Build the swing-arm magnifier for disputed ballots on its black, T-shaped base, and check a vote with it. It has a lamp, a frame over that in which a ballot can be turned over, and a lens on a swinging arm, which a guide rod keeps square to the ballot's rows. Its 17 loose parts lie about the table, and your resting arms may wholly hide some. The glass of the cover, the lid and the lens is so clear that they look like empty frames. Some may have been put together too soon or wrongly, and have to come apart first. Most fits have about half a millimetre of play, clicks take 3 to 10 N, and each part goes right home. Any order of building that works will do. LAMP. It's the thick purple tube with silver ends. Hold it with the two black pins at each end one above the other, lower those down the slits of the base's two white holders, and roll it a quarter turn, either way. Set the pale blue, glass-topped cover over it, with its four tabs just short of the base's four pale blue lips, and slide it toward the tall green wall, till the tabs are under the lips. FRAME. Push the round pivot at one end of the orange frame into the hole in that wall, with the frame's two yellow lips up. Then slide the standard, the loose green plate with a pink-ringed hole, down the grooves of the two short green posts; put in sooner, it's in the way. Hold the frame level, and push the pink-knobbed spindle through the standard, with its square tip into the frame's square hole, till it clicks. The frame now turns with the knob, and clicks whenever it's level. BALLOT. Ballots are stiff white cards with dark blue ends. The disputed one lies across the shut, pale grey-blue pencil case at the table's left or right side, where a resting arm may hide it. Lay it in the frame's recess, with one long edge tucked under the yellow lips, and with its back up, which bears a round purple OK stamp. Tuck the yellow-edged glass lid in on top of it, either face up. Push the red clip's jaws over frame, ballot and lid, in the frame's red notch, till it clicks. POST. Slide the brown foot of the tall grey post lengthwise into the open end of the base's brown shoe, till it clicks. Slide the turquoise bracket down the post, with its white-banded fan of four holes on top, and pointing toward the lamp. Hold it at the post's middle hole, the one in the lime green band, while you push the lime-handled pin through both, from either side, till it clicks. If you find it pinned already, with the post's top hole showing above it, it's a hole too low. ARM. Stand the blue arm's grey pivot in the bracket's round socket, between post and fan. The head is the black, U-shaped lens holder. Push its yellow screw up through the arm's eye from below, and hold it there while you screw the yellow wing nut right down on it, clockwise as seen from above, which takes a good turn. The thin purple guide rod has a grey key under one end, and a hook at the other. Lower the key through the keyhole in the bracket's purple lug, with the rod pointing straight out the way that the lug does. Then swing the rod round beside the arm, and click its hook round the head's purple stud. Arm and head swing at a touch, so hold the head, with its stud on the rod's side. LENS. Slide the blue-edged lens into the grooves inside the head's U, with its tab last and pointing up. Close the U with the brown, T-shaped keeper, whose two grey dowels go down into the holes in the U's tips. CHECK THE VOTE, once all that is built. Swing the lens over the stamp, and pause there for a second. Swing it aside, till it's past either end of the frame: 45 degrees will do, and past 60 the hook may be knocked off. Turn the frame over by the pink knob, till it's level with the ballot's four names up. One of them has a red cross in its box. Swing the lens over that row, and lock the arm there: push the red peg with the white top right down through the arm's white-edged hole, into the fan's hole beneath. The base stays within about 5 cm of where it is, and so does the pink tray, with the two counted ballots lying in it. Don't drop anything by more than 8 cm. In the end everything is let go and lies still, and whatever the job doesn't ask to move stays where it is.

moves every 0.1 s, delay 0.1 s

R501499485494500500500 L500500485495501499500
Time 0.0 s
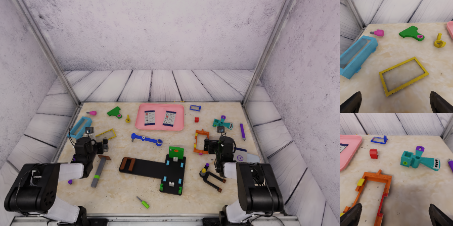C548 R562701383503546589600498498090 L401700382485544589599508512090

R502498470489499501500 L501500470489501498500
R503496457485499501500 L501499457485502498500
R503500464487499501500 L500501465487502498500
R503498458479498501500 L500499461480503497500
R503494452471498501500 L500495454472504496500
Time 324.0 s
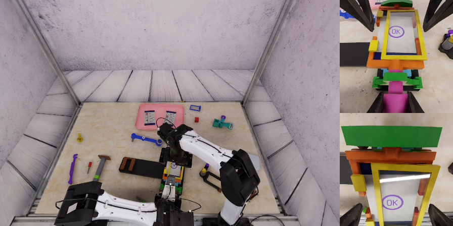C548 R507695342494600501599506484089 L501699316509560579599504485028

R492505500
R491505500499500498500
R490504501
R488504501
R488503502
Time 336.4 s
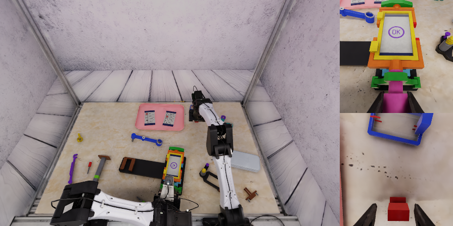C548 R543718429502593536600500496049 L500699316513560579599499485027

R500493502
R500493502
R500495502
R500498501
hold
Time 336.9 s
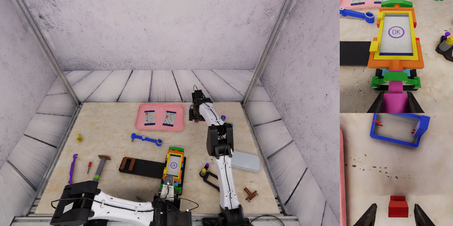C548 R542716429502593537600500496049 L500699316513560579599499485027

hold
R500499501500501500495
R500499501500501500495
R500499501500501500490
R501501499499500500490
R501503498499500500490
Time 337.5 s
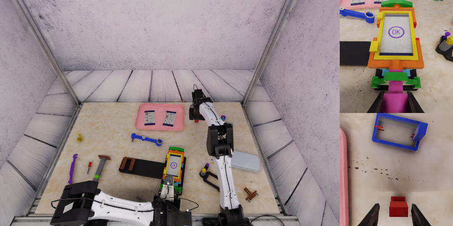C548 R542715430502592538600500496039 L500699316513560579599499485027

R500504498499500500490
R501504498499500500490
R501504498499500500490
R500504498499500500490
R500504498499500500490
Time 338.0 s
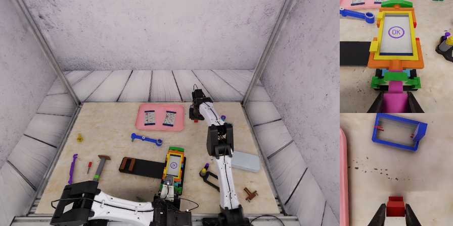C548 R542715430502592538600500496024 L500699316513560579599499485027

R500503498499500500495
R500504498499500500495
R500503498499500500495
R500503498499500500505
R500503498
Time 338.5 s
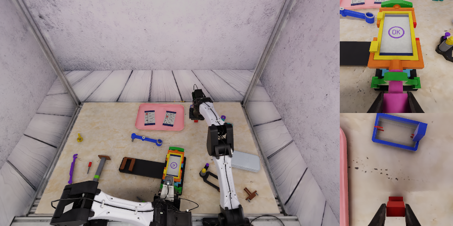C548 R542715430502592538600500496024 L500699316513560579599499485027

R500503498
R500503498
R500503498
R500503498
R500503498
R500503498
R500503498
R500503498
R500503498
R500503498
R500503498
R500503499
R500503499
R500502499
R500502499
R500502500
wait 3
R500497496498500500500
R500493492496500499500
R499488492496500499500
R498484496
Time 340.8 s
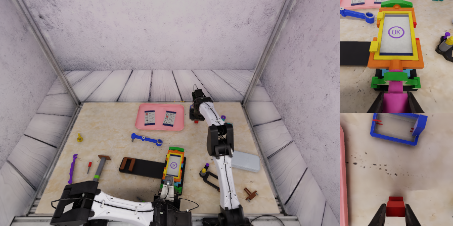C548 R543715427502594534600499495024 L500699316513560579599499485027

R495471498501497500500
R492461497502494500500
R485451486503486501500
R479440478504478501500
R478436466505473501500
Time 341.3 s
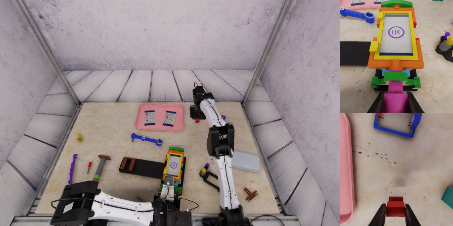C548 R543708422502596528600498500023 L500699316513560579599499485027

R476429462507470502500
R475436462508469502500
R476447466509470503500
R480464476508476502500
R480472475507476502500
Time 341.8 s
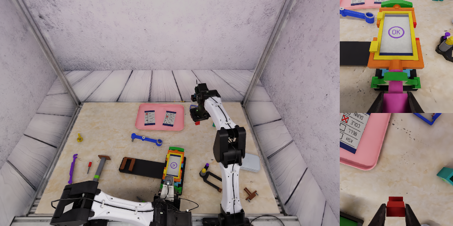C548 R539691405492596526596500529024 L500699316513560579599499485027

R479473474508475503500
R480474478509478503500
R479471477511477504500
R479471475512476504500
R481476479510479504500
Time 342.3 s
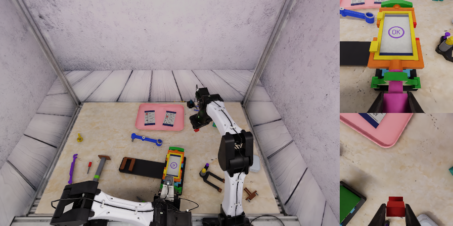C548 R536688392485597520586503550024 L500699316513560579599499485027

R480478476510478504500
R480481474511476505500
R482484475509479505500
R481483474510478505500
R481484474511477506500
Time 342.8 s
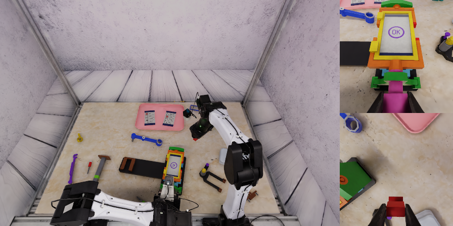C548 R533687378479596517573504568024 L500699316513560579599499485027

R482487474510479505500
R482488472510477506500
R481489471511476507500
R483491474510479506500
R482492472511478507500
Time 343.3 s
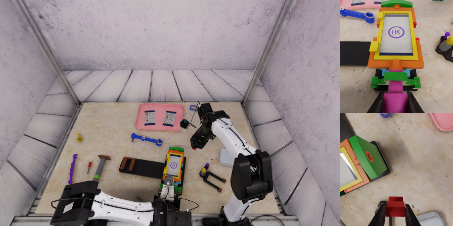C548 R531688364473595512556506582024 L500699316513560579599499485027

R482493471511477508500
R483495473510479507500
R483496472510479507500
R483498472510479508500
R484499472510480507500
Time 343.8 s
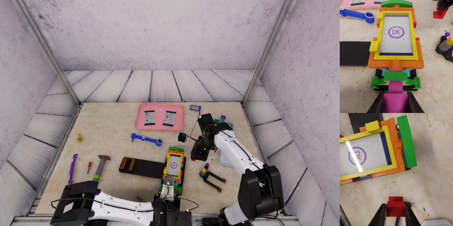C548 R528691350467594508538505593024 L500699316513560579599499485027

R482499478509482507500
R480498485509485507500
R480499490508487507500
R482499492508489506500
R484495497508492506500
